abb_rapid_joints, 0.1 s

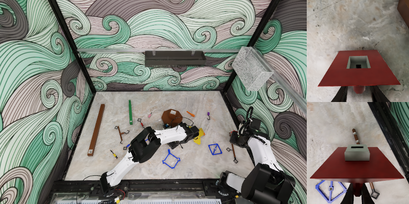R joints -27 68 44 -45 0 0, 227 -423 93, 33 -18 -93, -47 -88 0, 12. L joints -61 136 108 -68 -23 -100, 264 -45 15, 31 27 -91, 60 -80 -3, 39. Camera -135 75 876, 65 -1 -76, -1 -100 1
T_ROB_R: MoveAbsJ [-27.4,67.5,43.6,-44.7,0.1,0.3], vmax, fine, tool0;
T_ROB_R: g_MoveTo 12.2;
T_ROB_L: MoveAbsJ [-61.5,135.8,108.1,-68.0,-23.2,-99.6], vmax, fine, tool0;
T_ROB_L: g_MoveTo 38.5;

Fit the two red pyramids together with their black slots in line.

T_ROB_R: g_MoveTo 0.0;
T_ROB_L: MoveAbsJ [-61.0,135.8,107.6,-67.9,-23.7,-99.6], vmax, fine, tool0;
T_ROB_L: g_MoveTo 38.0;
